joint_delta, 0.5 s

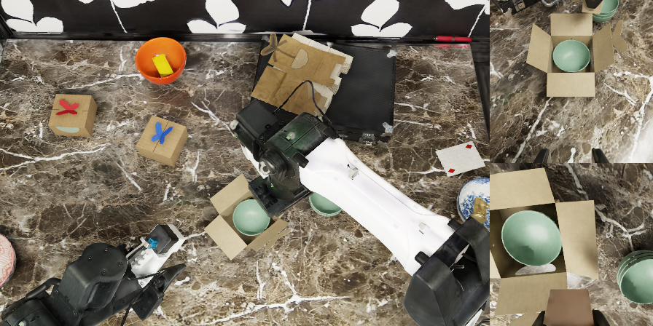R joints 42 111 99 -74 1 7, 285 -49 133, 5 3 -100, 56 -83 0, 28. L joints -43 37 31 -35 4 4, 168 131 156, 50 -57 -65, -75 -66 0, 30. Camera -1 -3 939, 40 2 -92, 1 -100 -2

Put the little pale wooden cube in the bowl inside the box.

R549533560482498501495 L500500500500500500501
